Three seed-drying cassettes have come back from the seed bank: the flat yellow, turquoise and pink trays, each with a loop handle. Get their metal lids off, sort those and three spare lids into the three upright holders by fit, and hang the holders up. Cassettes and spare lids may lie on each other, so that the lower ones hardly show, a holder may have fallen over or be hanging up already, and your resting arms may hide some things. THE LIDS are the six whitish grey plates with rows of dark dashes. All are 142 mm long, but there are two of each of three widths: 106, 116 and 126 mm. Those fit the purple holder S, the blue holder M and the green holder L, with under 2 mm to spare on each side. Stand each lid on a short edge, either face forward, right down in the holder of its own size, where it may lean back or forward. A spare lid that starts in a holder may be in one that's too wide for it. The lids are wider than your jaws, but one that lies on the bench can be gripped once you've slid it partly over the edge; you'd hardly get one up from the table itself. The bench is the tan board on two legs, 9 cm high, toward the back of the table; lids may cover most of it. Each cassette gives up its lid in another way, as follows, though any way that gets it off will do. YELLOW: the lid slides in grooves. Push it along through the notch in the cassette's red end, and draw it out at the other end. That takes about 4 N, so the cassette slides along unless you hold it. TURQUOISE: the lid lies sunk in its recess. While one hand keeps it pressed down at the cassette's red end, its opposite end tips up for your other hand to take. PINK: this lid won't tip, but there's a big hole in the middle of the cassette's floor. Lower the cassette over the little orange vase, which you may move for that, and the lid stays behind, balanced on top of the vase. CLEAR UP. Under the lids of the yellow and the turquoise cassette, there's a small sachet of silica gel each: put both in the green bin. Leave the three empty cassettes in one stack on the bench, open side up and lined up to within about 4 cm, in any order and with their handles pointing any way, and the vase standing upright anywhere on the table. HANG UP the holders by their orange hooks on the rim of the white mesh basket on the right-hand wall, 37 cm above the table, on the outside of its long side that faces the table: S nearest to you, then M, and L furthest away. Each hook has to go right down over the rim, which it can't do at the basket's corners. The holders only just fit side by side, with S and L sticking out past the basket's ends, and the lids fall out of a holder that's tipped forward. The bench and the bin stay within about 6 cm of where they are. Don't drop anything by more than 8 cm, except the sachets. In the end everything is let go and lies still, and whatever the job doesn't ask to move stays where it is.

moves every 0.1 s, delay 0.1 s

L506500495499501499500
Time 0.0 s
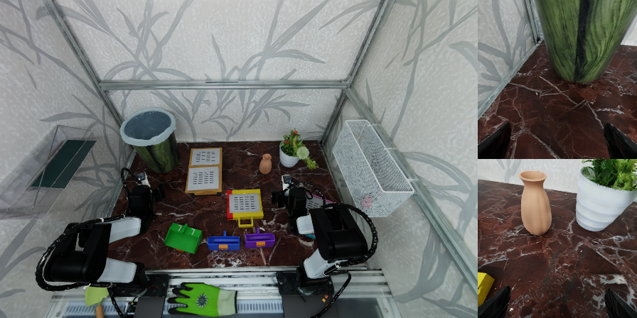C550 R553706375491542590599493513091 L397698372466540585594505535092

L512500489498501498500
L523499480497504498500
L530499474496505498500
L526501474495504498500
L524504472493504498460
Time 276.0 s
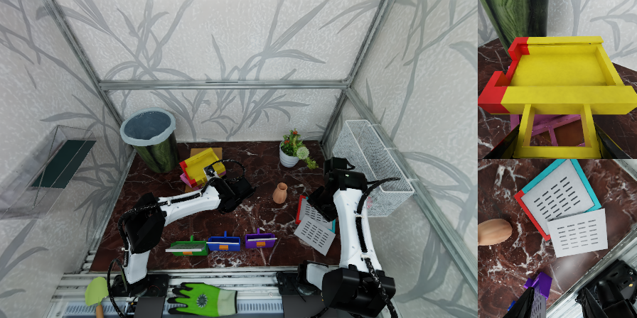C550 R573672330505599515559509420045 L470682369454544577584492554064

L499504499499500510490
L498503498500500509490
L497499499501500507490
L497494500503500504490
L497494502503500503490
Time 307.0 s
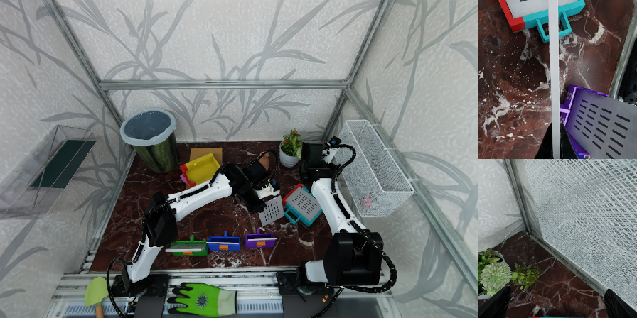C550 R592657378568542561567500426091 L522688339543590494534478408004

L498444474524526494496
L498451470522526496496
L498458468520526498496
L501461471519525497496
L508464478515521494496
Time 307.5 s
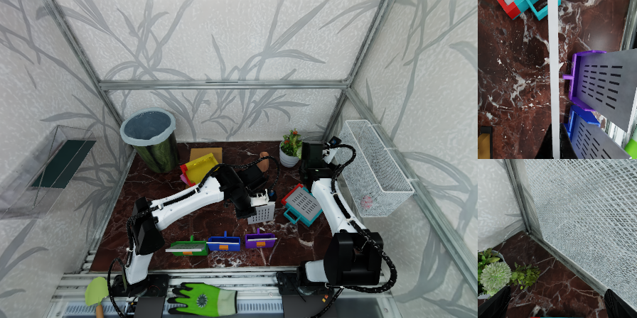C550 R592657378568542561567500426091 L511681332528596505513501401004

L513467479512519492496
L518469480510518491496
L519471478509517490496
L521470478508516489496
L523470479507515487496
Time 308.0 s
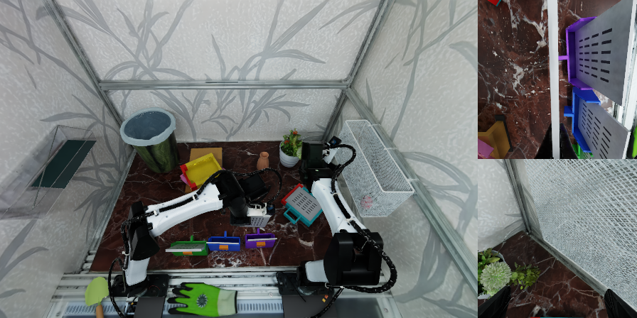C550 R592657378568542561567500426091 L506682327517598510498511401004

L526469482505513486496
L527471482504513485496
L528472482504513485496
L529473482503512485496
L530471484503511484496
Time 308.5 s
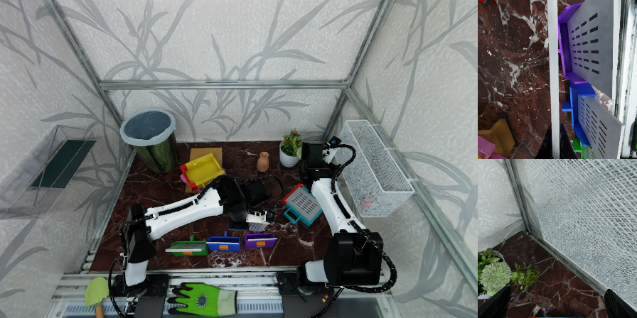C550 R592657378568542561567500426091 L504682324513598512490513401004

L530470486502510483496
L529470487502509483496
L529470487502509483497
L529470487502508483496
L529470487501508482496
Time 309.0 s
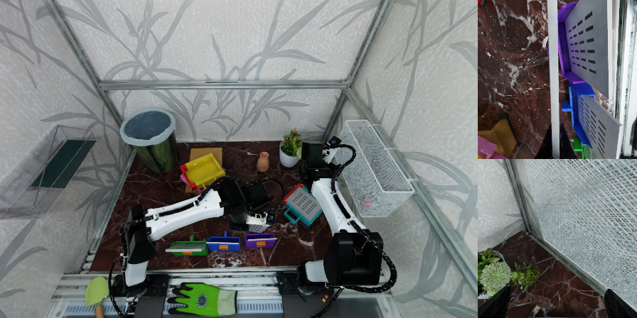C550 R592657378568542561567500426091 L504682323513598513488514402004

L528472489501507483496
L524478494501505486496
L519487499500503490496
L514493501500502493496
L510496502500501496496
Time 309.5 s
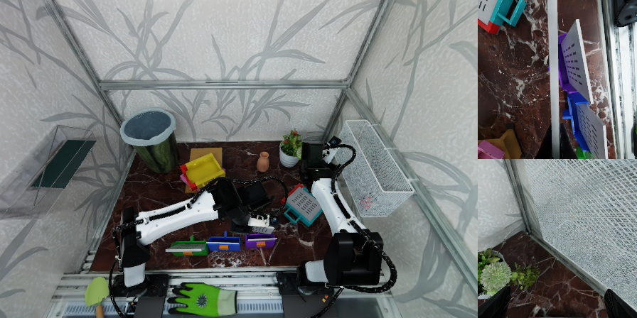C550 R592657378568542561567500426091 L510676320525596513484517403004

L505499502
L502500502
L500503502
L499503501
L499503501
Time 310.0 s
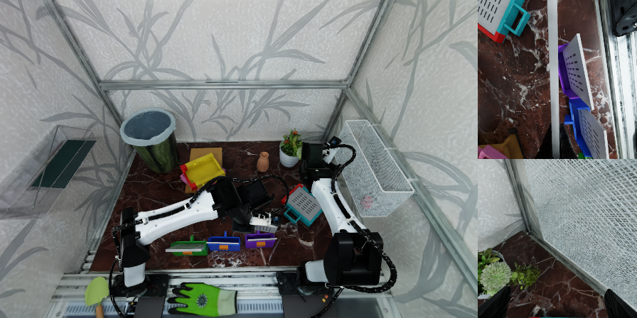C550 R592657378568542561567500426091 L512674320529595513483518403004

L499503501
L499504501
L499504500
L499504500
L499504500
L499503500
L499503500
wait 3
L497504502501499501496
L495507505501499502496
L495515504501499503496
L495522502500499503496
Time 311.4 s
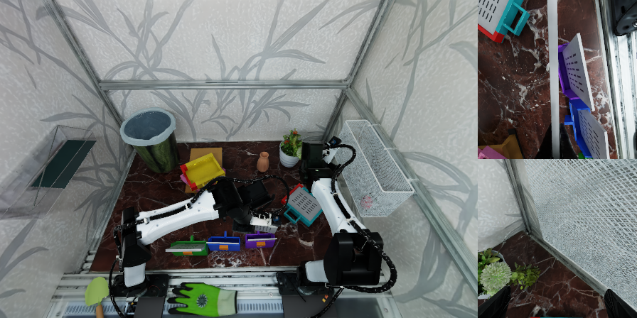C550 R592657378568542561567500426091 L512675320528595513483518403004

L496526501500498503496
L499524500
L504517501502496499496
L506513501502493499496
L508508501502490498496
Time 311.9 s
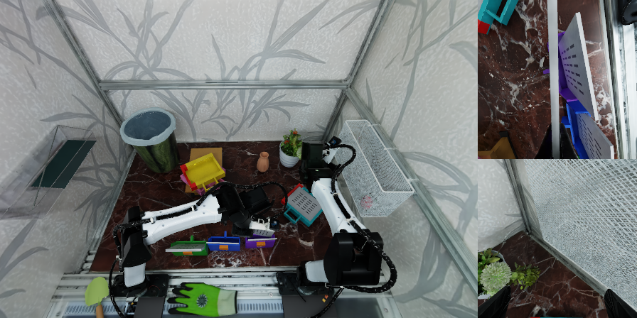C550 R592657378568542561567500426091 L510683320524596512484516403004

L508508499501488499496
L506510495500487500496
L504510494500485500496
L504508493501486499496
L503508493501486499496
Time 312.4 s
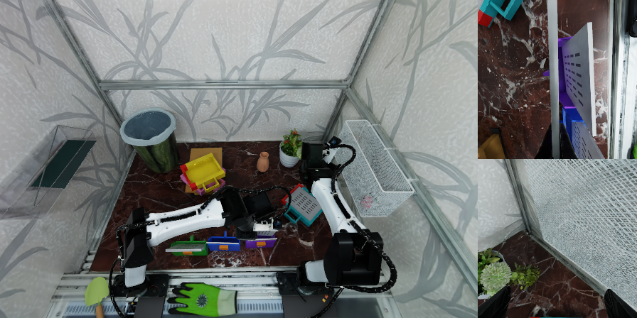C550 R592657378568542561567500426091 L512685318523596515496517401004

L501514496502490499496
L499518499502494500496
L498520501504496500496
L499516503505497499496
L498514502505497499496
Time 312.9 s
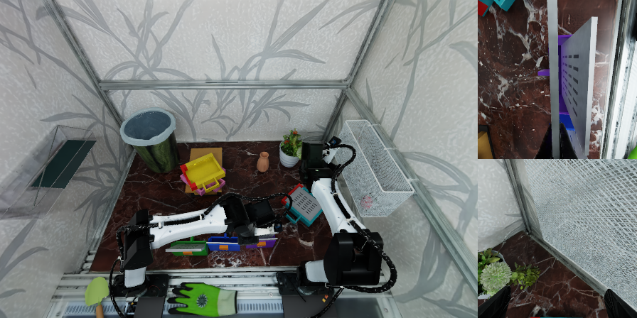C550 R592657378568542561567500426091 L513691317521596518504518402004

L498509502505498499496
L498507502504498499496
L498505500504498499496
L498506499504499499496
L497507499504499499496
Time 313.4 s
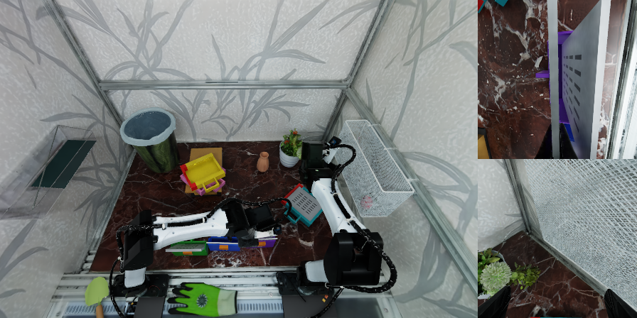C550 R592657378568542561567500426091 L513695317521596521504520402004

L496506499
L496506499
L496505499
L496505500
L496505500
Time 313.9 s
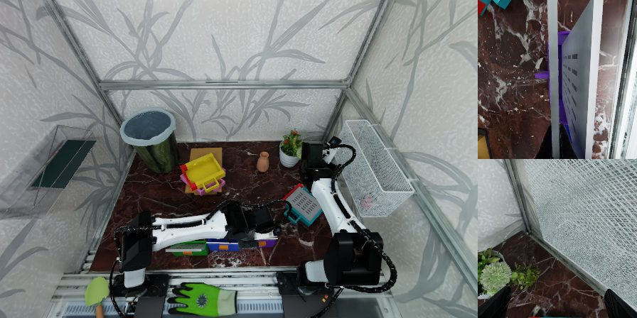C550 R592657378568542561567500426091 L513695316522595522504522403004

L496505500
L496505500
L496505500
L497505501
L497504501
